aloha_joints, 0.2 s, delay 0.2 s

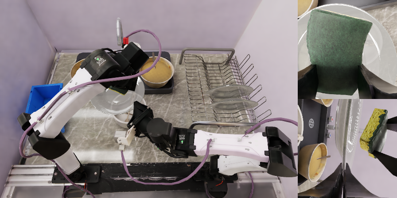R joints 76 74 48 12 30 -82, 201 43 276, 69 69 -20, 14 14 98, 4. L joints -50 99 119 -83 -34 -28, 283 91 324, 69 6 -72, -14 -97 -22, 53. Camera -121 9 860, 51 -3 -86, -2 -100 2
[-0.878, 1.723, 2.084, -1.455, -0.597, -0.493, 0.63, 1.331, 1.298, 0.829, 0.203, 0.529, -1.432, 0.05]

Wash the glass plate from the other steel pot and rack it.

[-0.892, 1.731, 2.016, -1.413, -0.604, -0.518, 0.36, 1.331, 1.298, 0.829, 0.206, 0.529, -1.428, 0.00]
